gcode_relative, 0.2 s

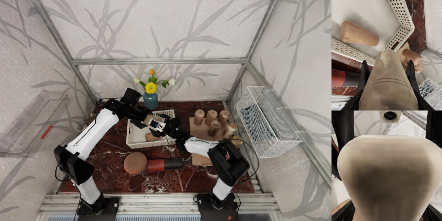R 390 12 205, 66 73 -18, 69 -48 55, 93. L 367 42 263, 30 -48 -82, 68 -50 54, 67. Camera -91 -45 878, 64 -1 -76, -4 -100 -1

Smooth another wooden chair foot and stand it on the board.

T1 G91 G1 X0.3 Y0.4 Z0.0 A0.0 B0.0 C0.0 S94.8
T2 G91 G1 X0.0 Y0.0 Z0.0 A-0.1 B-0.2 C0.0 S25.0
